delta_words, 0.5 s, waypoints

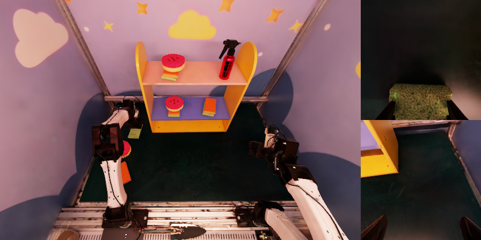R 406 623 345, 11 62 78, 99 0 -14, 97. L -294 780 572, 2 95 32, 100 -1 -3, 57. Camera 799, 1 78 63, 100 -1 0

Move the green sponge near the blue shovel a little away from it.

R right 0 tipaway 0 L left 5 down 1 away 7 tipaway 3 ccw 1 tipleft 1 close 40
